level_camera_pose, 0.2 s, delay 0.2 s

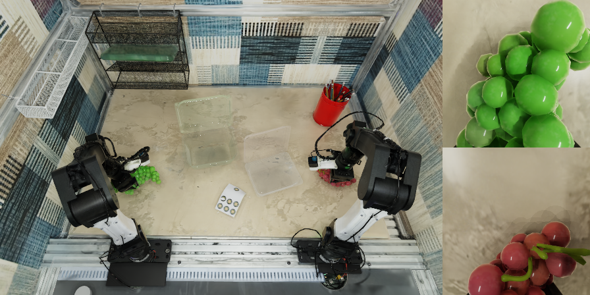R 398 891 447, -8 100 0, 12 1 99, 45. L -339 884 433, 26 95 15, 54 -1 -84, 66. Camera 925, -1 84 54, 100 1 0
R600723362492600500512501599045 L415721358526595515554499416066

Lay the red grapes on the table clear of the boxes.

R600723362492600500512501599068 L415721358526595515554499416089
